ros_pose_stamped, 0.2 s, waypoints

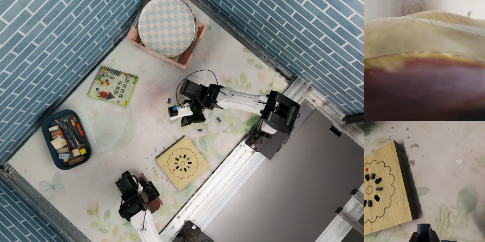R 297 -115 93, 7 69 -72, 78 -48 -39, 11. L 250 219 96, -1 1 -100, -30 -95 -1, 74. Camera 239 -26 1283, 6 -7 -100, -80 -60 0
right_pose: {position: {x: 0.2966, y: -0.1147, z: 0.0927}, orientation: {x: -0.840, y: -0.392, z: -0.192, w: 0.323}}
right_gripper: {position: 0.0115}
left_pose: {position: {x: 0.2503, y: 0.2195, z: 0.0960}, orientation: {x: -0.988, y: 0.154, z: 0.006, w: 0.005}}
left_gripper: {position: 0.0744}

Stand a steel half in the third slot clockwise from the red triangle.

right_pose: {position: {x: 0.2845, y: -0.1003, z: 0.0849}, orientation: {x: -0.895, y: -0.331, z: -0.081, w: 0.288}}
right_gripper: {position: 0.0087}
left_pose: {position: {x: 0.2396, y: 0.2220, z: 0.0970}, orientation: {x: -0.985, y: 0.170, z: 0.012, w: 0.007}}
left_gripper: {position: 0.0340}
